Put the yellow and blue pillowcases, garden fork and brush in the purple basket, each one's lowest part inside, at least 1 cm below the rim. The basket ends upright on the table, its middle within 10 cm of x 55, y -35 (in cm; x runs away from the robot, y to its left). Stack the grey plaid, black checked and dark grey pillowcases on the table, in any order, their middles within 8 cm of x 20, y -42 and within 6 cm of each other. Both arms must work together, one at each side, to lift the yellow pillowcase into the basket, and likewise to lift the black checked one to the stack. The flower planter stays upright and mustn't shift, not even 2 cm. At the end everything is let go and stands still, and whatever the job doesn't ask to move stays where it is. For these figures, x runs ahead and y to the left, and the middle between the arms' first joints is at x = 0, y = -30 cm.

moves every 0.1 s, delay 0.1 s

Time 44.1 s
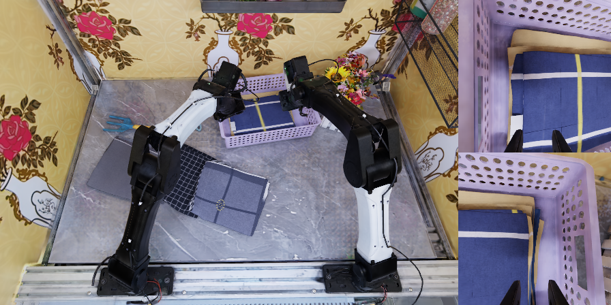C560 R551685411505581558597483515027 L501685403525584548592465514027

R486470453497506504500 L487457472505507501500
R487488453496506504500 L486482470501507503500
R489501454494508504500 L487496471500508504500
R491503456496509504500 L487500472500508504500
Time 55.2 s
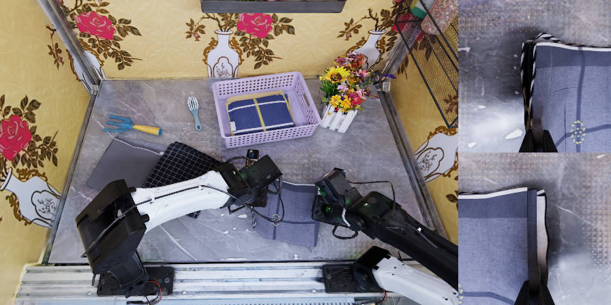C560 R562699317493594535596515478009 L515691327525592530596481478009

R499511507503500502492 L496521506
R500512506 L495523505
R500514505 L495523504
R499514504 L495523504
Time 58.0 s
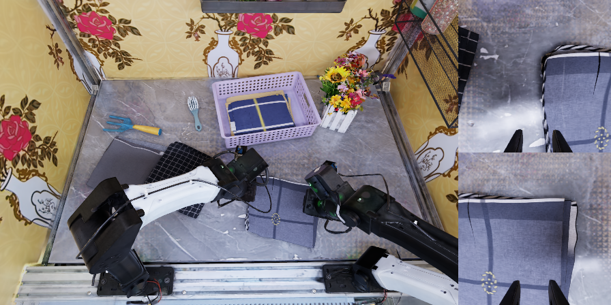C560 R553693320489592537597519482027 L505692333522592531597484480028

R478496508501510498500 L473493503499508501500
R474490512504510500500 L474495502498509501500
R469489515504510500500 L474493504499509499500
R459490516503509499500 L465492508500509499500
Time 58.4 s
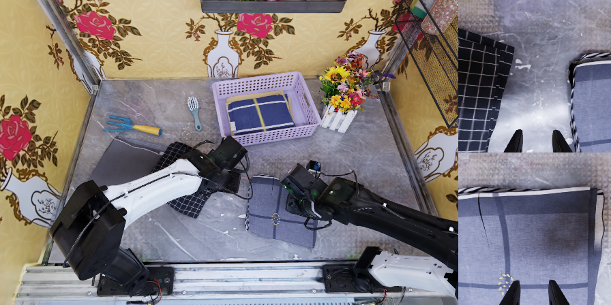C560 R543695321494594533596514476027 L495691337521593531596486476028

R470491514504508500500 L475491505500508498500
R471491513504508500500 L478491505501509498500
R470491513504509499500 L477492505500510498500
R460492514503508498500 L468492508500509499500
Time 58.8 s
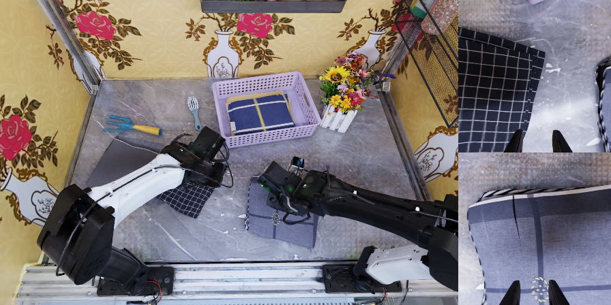C560 R532694324496594534595514471027 L483691342520593530595488473028

R472493510503507498500 L477491506501508498500
R475494509502508498505 L479491504501509498500
R473493510502508497505 L477492505501511498500
R463494512502508496500 L469492509501510498500
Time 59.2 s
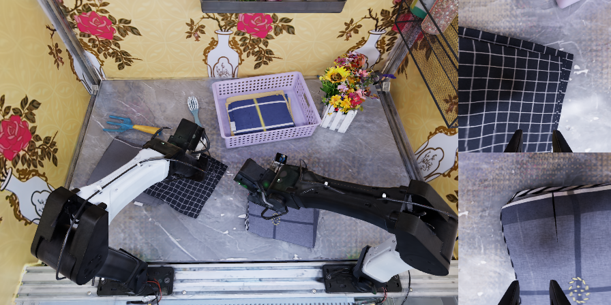C560 R520694327498594534593514467030 L473691346520593529595489470028

R474495509502506497500 L478491506501508498500
R477495507502506496500 L481491505501510498505
R477495507501507495500 L480490507501511498505
R465495510501507495500 L472490512501510498500
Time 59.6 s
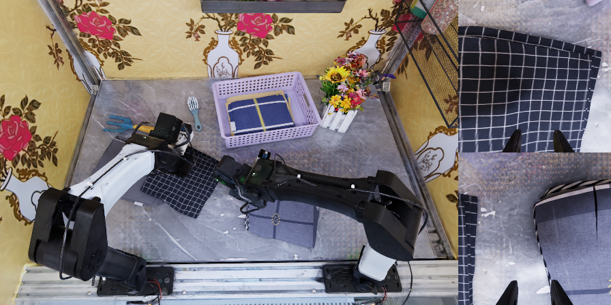C560 R508693330499594534592514463031 L462691349520594528594491466031

R476497507501506496500 L481489511502508498500
R480498506501506495500 L483490512502510497500
R481498505501507494500 L483491512501510497500
R474498507501506494500 L479491515501509497500
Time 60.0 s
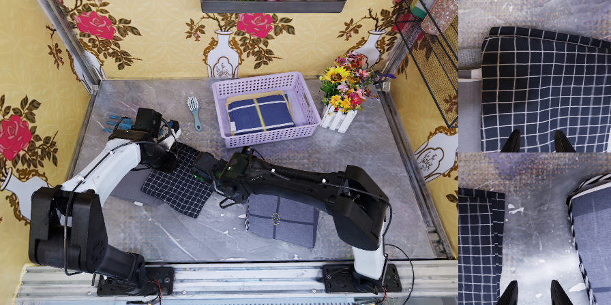C560 R497693333500594533590514459031 L451691353519594527592492462032

R478500505501506494500 L482491513502508497500
R488503503501505493500 L490493509502509497500
R494504502501505493500 L495494507502508497500
R497505502501504493500 L497495507502507496500
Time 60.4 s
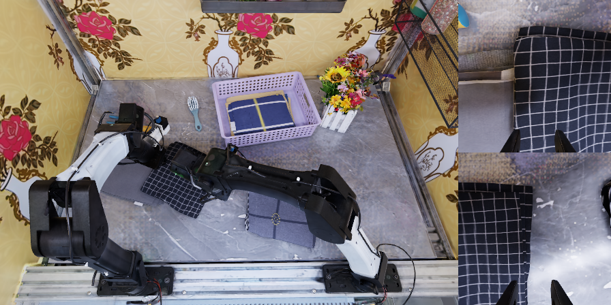C560 R486694335502594533589514456031 L442691356519594527591493459032

R497504501501503494500 L499495507502506496500
R498503501502503495500 L500494508502505496500
R499503501502503495500 L502493508502504496500
R498502501502503495500 L502492508503504496500
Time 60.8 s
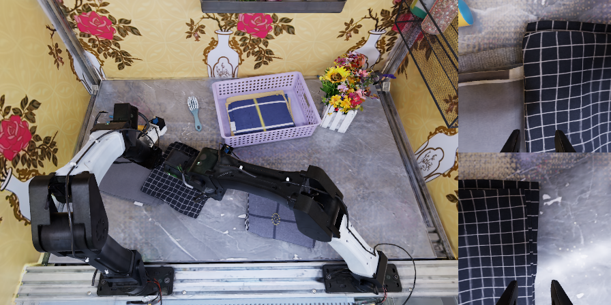C560 R483695336504595532588512454031 L439693357520595525589493456032

R498503502502502495500 L501492508503503496500
R499503501502502495500 L502492508503503496500
R503502500502502495500 L504492508503503496500
R504500500502502495500 L506491507503503495500
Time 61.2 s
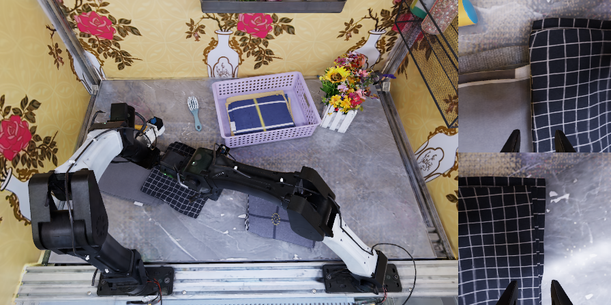C560 R481696336504595532587512453031 L437694357519595525589494455032

R505499500502501495500 L507490507503502495500
R504499501502501496500 L507489507503502495500
R505500500502501496500 L508490507503502496500
R505500500502501496500 L508490507503502496500
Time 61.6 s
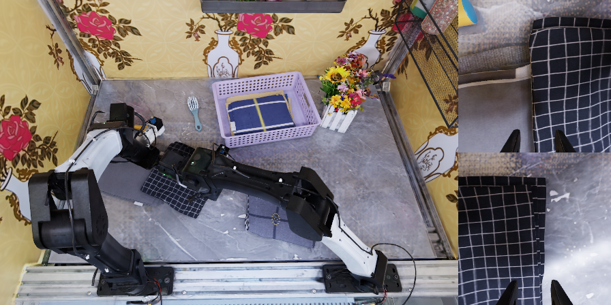C560 R481696336505595532587512452031 L437694358520595525588493454032

R504500500502501496500 L507492505502501496500
R503501500501501497500 L505495502501501497500
R502500500 L503498500
R502500500 L502499499
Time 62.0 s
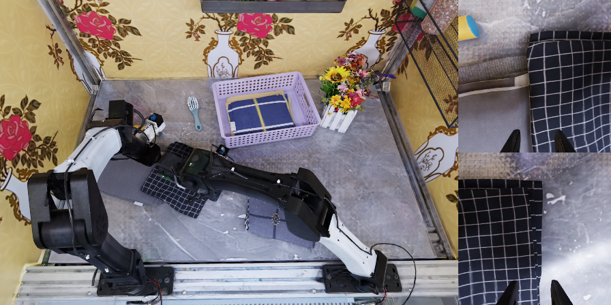C560 R482696336508594534587509452031 L438692359523593527588492453032

hold
hold
hold
hold
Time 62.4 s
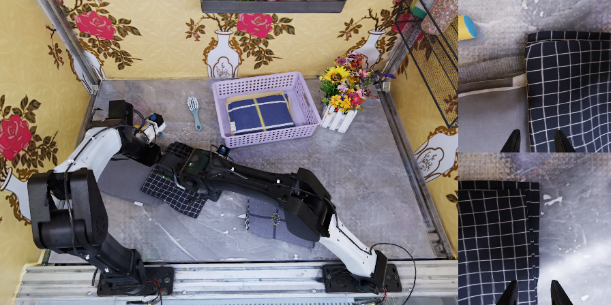C560 R482696336509594534587509452031 L439692359524593527588491452032

R499505502 L500505501
R500510503 L500509502
R500521506500499501500 L501521504
R500533508 L502532506500499500500
R500536507 L501537503
R498532508 L501535501
R498524507 L501525502
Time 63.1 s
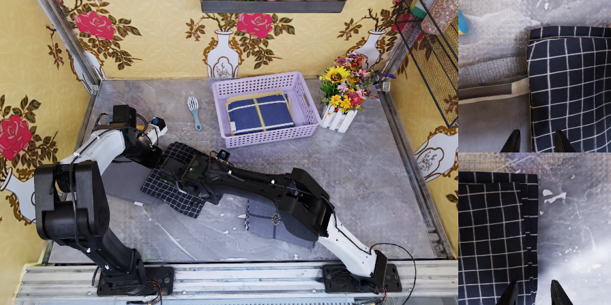C560 R482704336510594534587508452031 L439699360524594525588490453032

R499518507 L501518503
R499512505500499501468 L501512502502499501468
R500510504500499500468 L501511500501499501468
R503510502499499499488 L500511498499498501487
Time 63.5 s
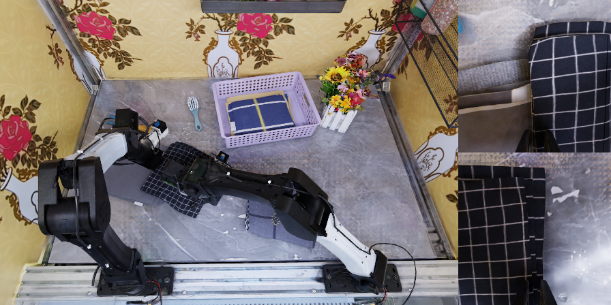C560 R481707337508593535587510452010 L439702362524593528588491453011

R502509503499499500491 L501511495498499500492
R502509503499499500492 L501510495498499501492
R503509503499499500491 L501509495498499501492
R502502503 L503502494
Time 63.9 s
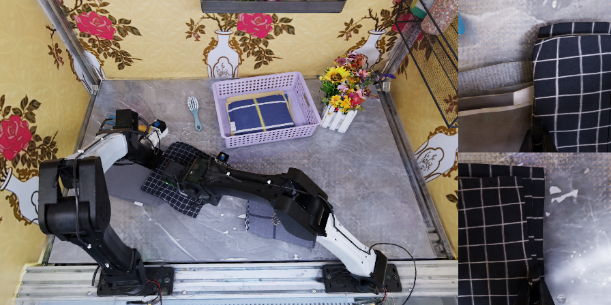C560 R481708337508593535587510452009 L439703362524593529588492453009

R501495503 L504494493
R498480505 L506479492
R495467506 L509465490
R492462506 L509459491
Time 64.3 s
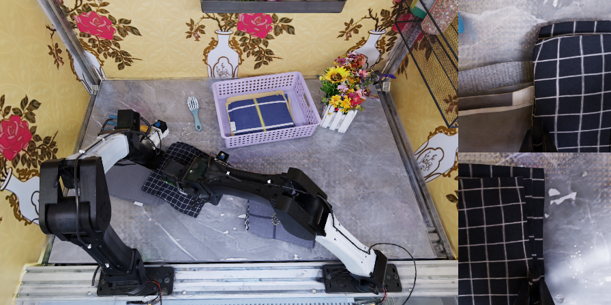C560 R482706337510594534588508453009 L439702362522593528589493454009

R493464506 L509460490
R498478503 L506473490
R505492499498500497492 L502483493
R508500498498500496492 L501487495
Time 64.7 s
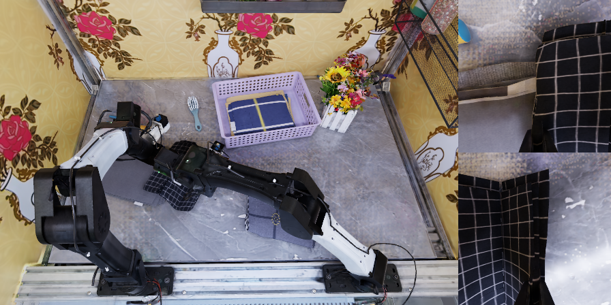C560 R477696340505593536588513453009 L441694361523593527588492454009

R506499499498500497492 L501487496
R504496500 L500487497
R504495501 L500487497
R503496501 L500488498
